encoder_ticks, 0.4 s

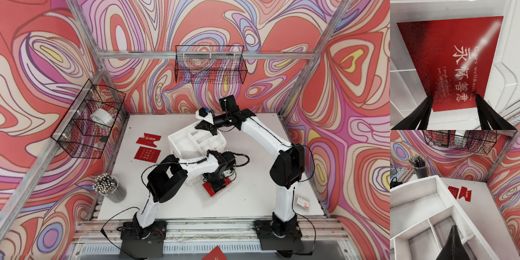R joints 29 116 111 -39 -49 -45, 391 58 269, 5 89 -44, 99 1 13, 0. L joints -58 118 86 -58 4 2, 197 -24 28, -7 -3 -100, -85 -52 7, 66. Camera -123 75 879, 63 -1 -77, -1 -100 0
2379,3367,3306,1608,1491,1535,0,1385,3395,3024,1387,2090,2074,66

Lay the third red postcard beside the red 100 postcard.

2378,3384,3292,1576,1509,1532,0,1377,3379,3020,1387,2033,2066,73
